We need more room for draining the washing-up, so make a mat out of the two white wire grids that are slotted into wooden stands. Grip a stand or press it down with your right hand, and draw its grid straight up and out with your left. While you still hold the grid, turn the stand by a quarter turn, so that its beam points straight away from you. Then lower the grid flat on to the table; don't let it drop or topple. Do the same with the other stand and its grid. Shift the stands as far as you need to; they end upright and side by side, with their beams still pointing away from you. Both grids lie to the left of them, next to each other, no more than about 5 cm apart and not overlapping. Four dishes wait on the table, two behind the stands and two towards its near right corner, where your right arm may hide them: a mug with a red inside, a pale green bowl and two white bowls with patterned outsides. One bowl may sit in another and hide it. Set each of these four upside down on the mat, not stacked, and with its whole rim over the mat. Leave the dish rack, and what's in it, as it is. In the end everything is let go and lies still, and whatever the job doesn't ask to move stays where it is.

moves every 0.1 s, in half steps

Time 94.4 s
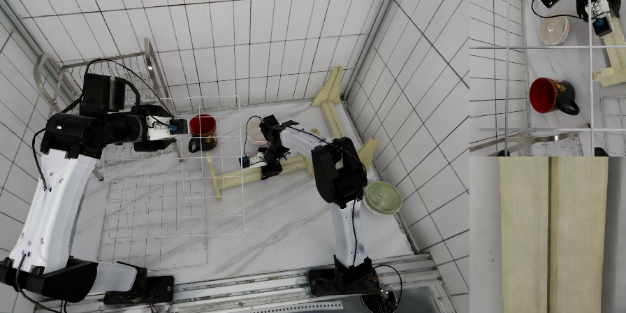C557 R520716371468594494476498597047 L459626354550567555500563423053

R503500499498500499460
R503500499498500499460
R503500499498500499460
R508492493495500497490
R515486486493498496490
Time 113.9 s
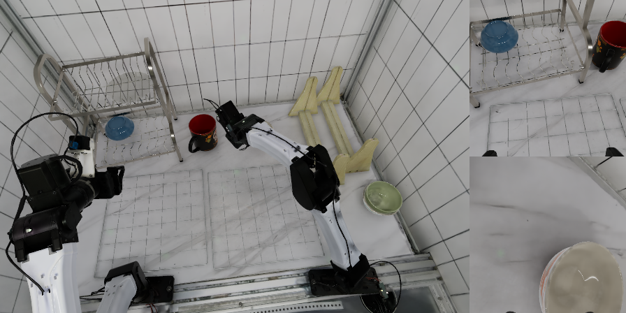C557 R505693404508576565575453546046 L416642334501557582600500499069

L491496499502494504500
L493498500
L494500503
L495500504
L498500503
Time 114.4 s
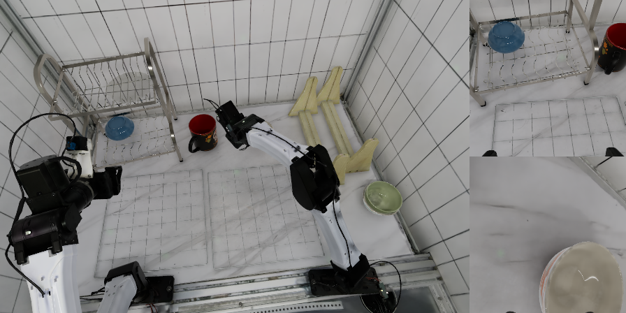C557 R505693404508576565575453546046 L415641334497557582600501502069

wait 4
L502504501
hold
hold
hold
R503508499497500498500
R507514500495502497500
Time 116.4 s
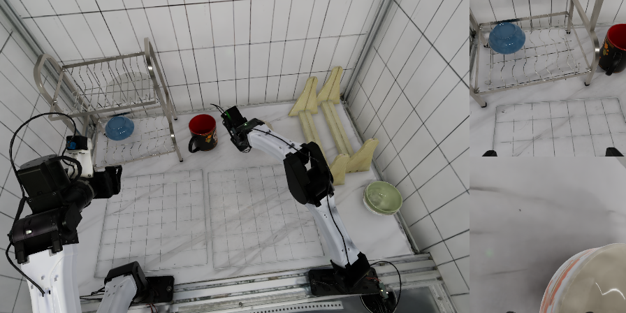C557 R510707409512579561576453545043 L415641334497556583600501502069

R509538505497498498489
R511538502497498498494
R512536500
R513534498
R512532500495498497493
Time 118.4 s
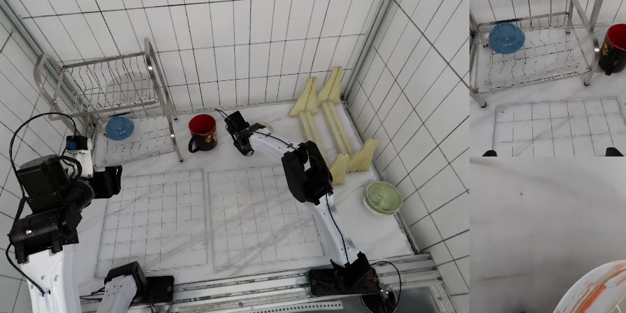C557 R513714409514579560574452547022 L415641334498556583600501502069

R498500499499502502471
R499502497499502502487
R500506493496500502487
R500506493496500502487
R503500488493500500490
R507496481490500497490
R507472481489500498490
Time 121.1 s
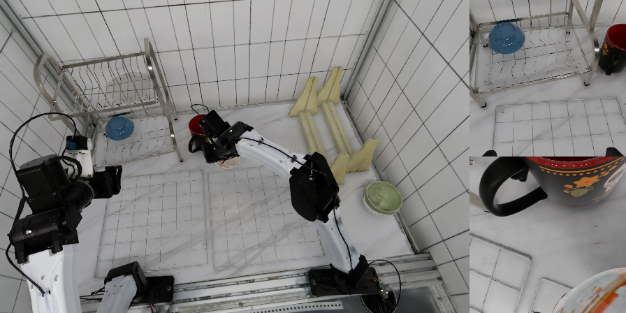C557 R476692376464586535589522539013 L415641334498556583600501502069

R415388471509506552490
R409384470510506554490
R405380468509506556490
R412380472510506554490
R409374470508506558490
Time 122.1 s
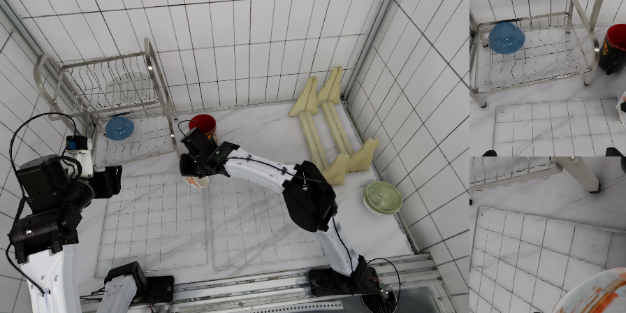C557 R452689360437573526577558524013 L415641334498556583600501502069

R429372479512504551490
R433370480513502549490
R430368478511504553490
R418364471508506558490
R431368476511504553490
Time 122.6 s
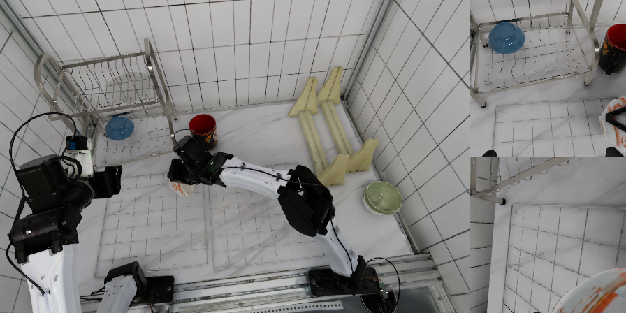C557 R441686353427563524568572517013 L415641334498556583600501502069

R434370478513502549490
R433374475508504553490
R423372469505506559490
R424376467505504556490
R417378456503502559490
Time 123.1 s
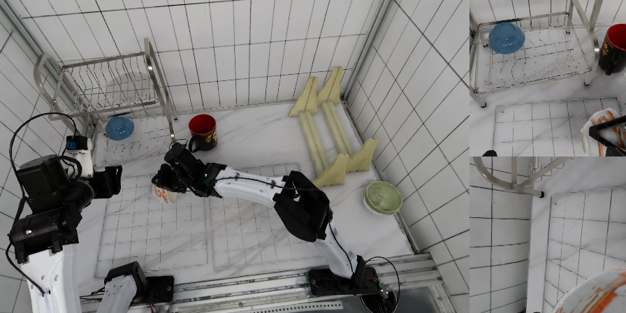C557 R431680345417550522553584511013 L415641334498556583600501502069

R415386455501504563490
R427400467500506556490
R427412462497506556490
R425412458495506560490
R437408468497508556490
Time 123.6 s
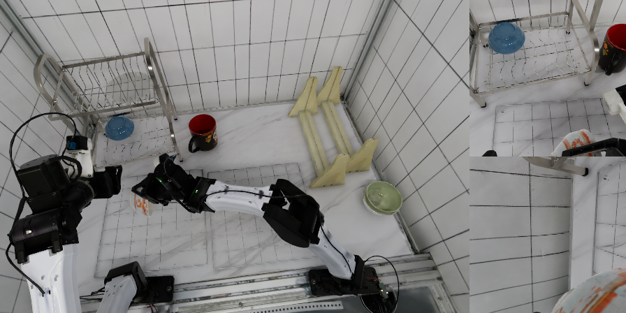C557 R419677335408534518534594502013 L415641334498556583600501502069

R434406462497508561490
R435400457495510564490
R447398472500510560490
R446400462496510562490
R442394457494510570490
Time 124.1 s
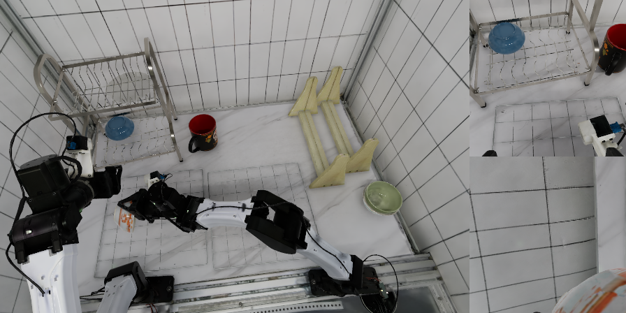C557 R409680326403519517518598491013 L415641334498556583600501502069

R453384470498512566490
R454396464498510563490
R460404461497508561490
R462404466499510562490
R466422464500508556490
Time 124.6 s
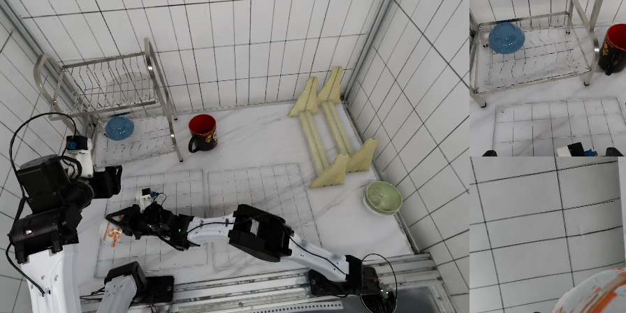C557 R400685317402504517500598482013 L415641334498556583600501502069

R470436464500508551490
R480436479503508546490
R491434492504508541490
R498430503506508538490
R498430508508510535490
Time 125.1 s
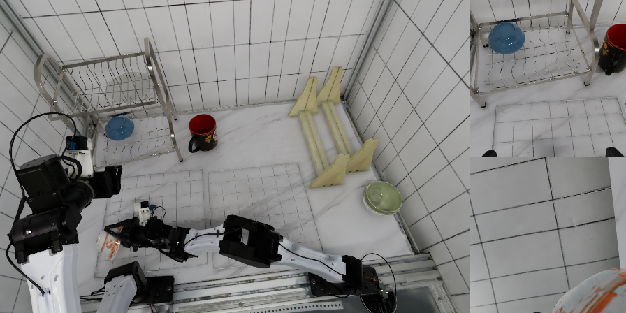C557 R397693312402496517493598479013 L415641334498556583600501502069

R498442508508508530490
R498456508507508527490
R499466506508508523490
R499474506507508520490
R500480507505508515490
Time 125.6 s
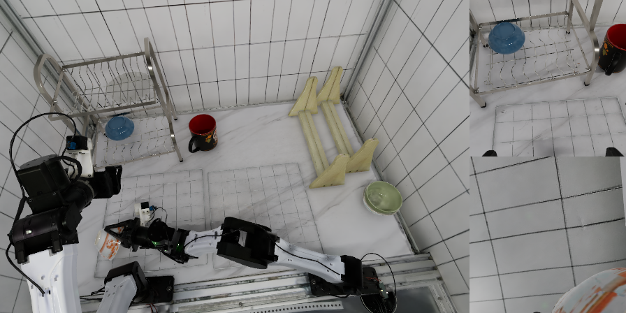C557 R397693312402489517485597480013 L415641334498556583600501502069

R499486506506508510490
R498492508505508507490
R498498508504508505490
R498504508503508502490
R498504508503508502490
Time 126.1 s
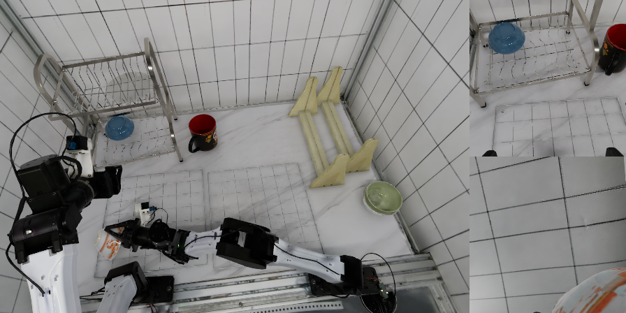C557 R397693312402486517483597480013 L415641334498556583600501502069

R498506508503508499490
R499510506504508498490
R499510506504508498490
R499510506504508498490
R499510506504508498490
R499510506504508498490
R498510508504508498490
R499510506504508498490
R499510506504508498490
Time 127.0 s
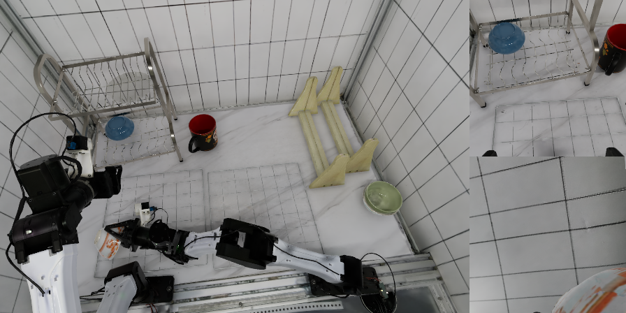C557 R397693312403486519482597481013 L415641334498556583600501502069

R500510504502506497490
R500510504
R501510503
R501510503
R501510503
R501510503
R499508502
R500510500
R500510500
R500510500
R500514500499500495490
R502520501498498492490
R505526503500500488490
R510530503498498487490
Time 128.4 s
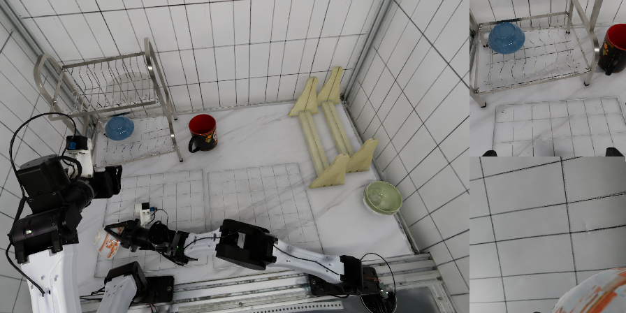C557 R397693312403485520482597482013 L415641334498556583600501502069

R514532504499498486508
R517534503500498484500
R518536506499498481514
R517538507500498479500
R515526506500498479500
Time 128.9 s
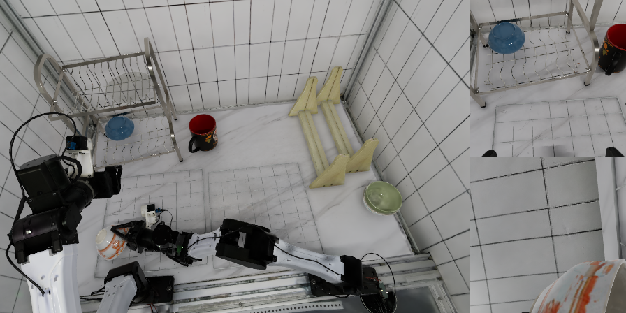C557 R400700313403492522488598483027 L415641334498556583600501502069

R512492503501498487491
R512490500501498482494
R512492500501496478495
R512500500501496475504
R513502498500496472500
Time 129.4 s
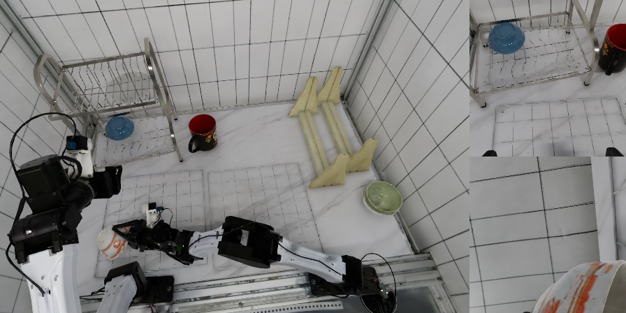C557 R401699314403499522495599485027 L415641334498556583600501502069

R514502499501496470506
R515492495501494470500
R516492493502494469509
R516488493502494469507
R516486493499494469513
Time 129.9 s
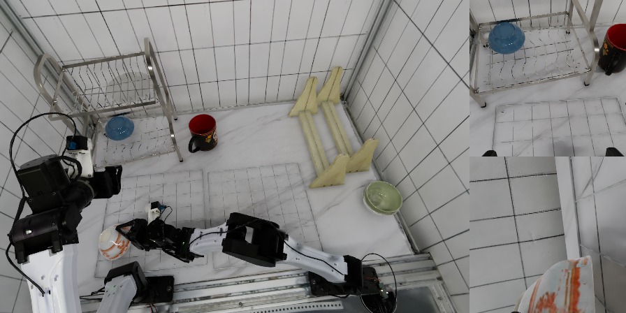C557 R404704314404519523516598486041 L415641334498556583600501502069

R515472490499492474509
R513464489500492477515
R505432487501492487510
R503430488499492486514
R498434487498492487509
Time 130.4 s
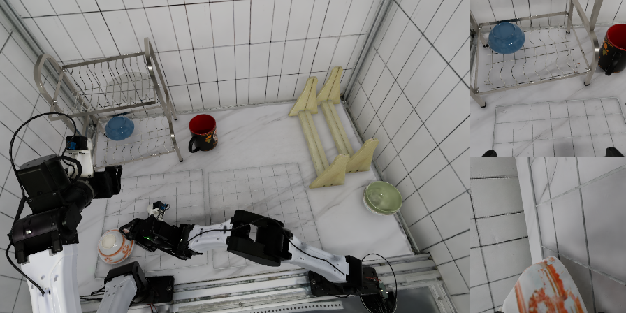C557 R407709314410539522537592488062 L415641334498556583600501502069

R498438487499492486513
R499444486497492485509
R499446486497492485512
R499450486496494484508
R506448485496494484511
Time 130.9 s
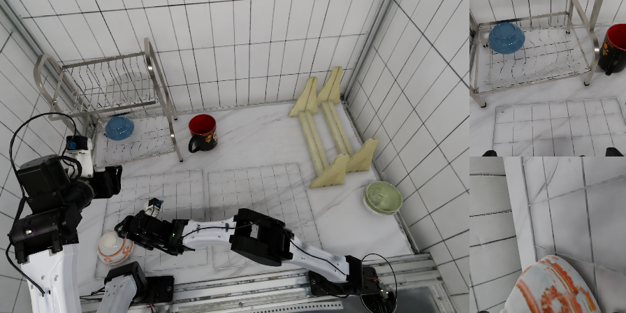C557 R407707314416551521550586489080 L415641334498556583600501502069

R513450482495494485507
R517448480494494490508
R519448479494496494505
R518444481493496496500
R517446480494496499500
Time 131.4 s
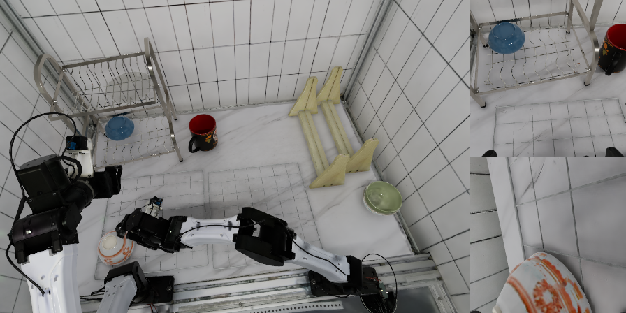C557 R410707313422560520559580489089 L415641334498556583600501502069

R512446479494496503500
R509442480494496506500
R509440480494496506500
R504440481493498508500
R501440482494498510500
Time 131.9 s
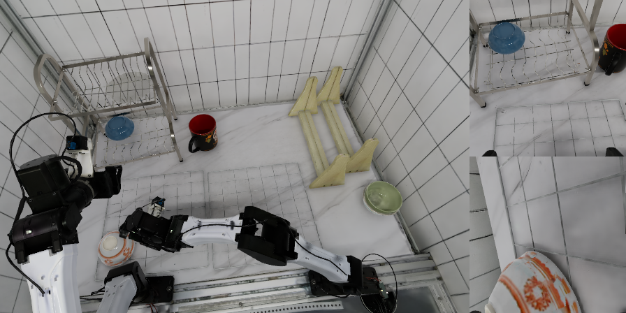C557 R413707313425563519562577489089 L415641334498556583600501502069

R496438484496498511500
R496438484495498513500
R494438483495498513500
R494438483495498513500
R490440485495498513500
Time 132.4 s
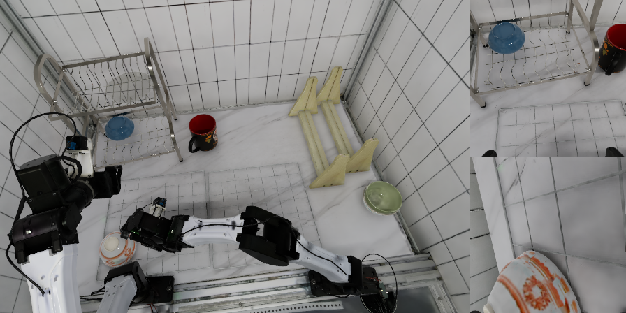C557 R415707312426565518564576488089 L415641334498556583600501502069

R485440489496498514500
R482442494498498515500
R482448499500498516500
R484458504503500515500
R486470508503500511500
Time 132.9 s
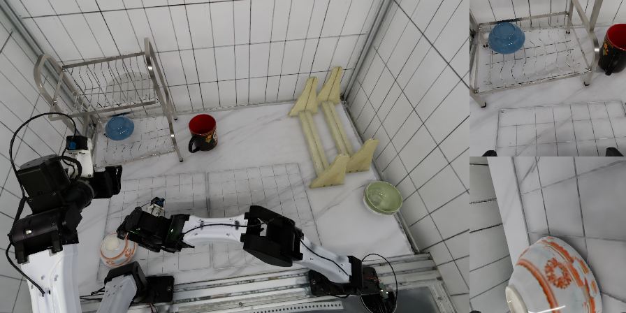C557 R414702310423562516561578487089 L415641334498556583600501502069

R489484507502502508500
R494494506
R494496506
R497500505
R500502504
